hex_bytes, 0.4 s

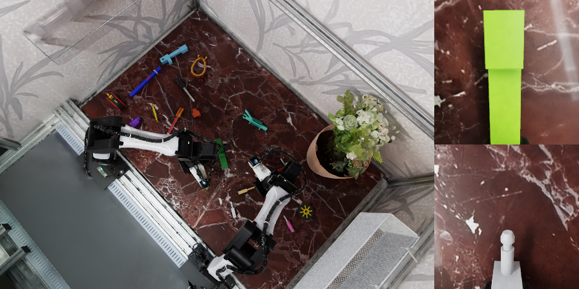R 174 1147 111, -23 93 28, 81 2 59, 17. L -81 1135 148, 10 97 -23, -89 -2 -46, 18. Camera 1166, 0 98 21, 100 0 0

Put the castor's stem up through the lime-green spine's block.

8787876FB9058C1936FFF83E7E067288F8D05F6FFF
